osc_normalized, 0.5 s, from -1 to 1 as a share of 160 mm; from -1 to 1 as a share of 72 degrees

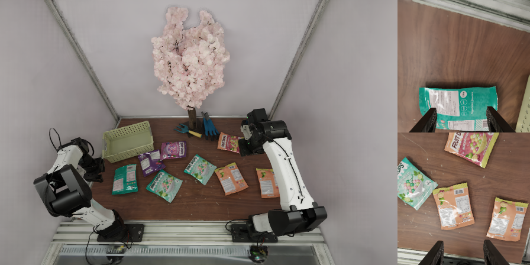R 274 -268 269, 32 4 -94, 14 -99 0, 47. L 244 454 91, -1 -2 -100, 97 22 -1, 56. Camera -125 -71 871, 65 2 -76, 1 -100 -2

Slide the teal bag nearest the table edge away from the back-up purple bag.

[0.000, 0.000, 0.000, 0.000, 0.000, 0.000, 0.00, -0.051, -0.013, -0.084, 0.000, 0.002, 0.010, -0.22]
